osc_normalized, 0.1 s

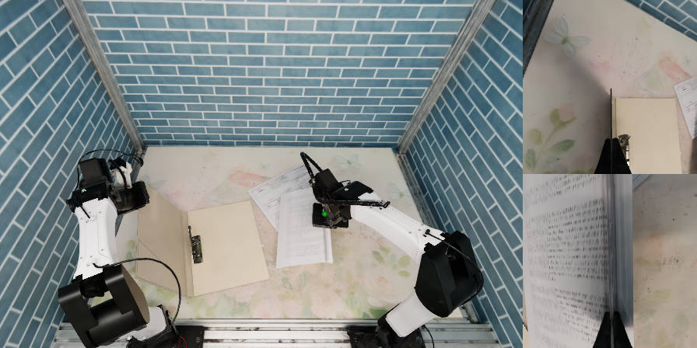R 311 -156 117, 30 -2 -95, -10 -99 -1, 2. L 342 391 204, 61 -15 -78, 21 -91 35, 3. Camera -130 55 896, 63 -1 -78, 0 -100 1

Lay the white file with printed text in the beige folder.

[-0.001, 0.055, 0.000, -0.001, 0.003, 0.025, 1.00, 0.000, 0.000, 0.002, 0.000, 0.000, 0.000, 1.00]
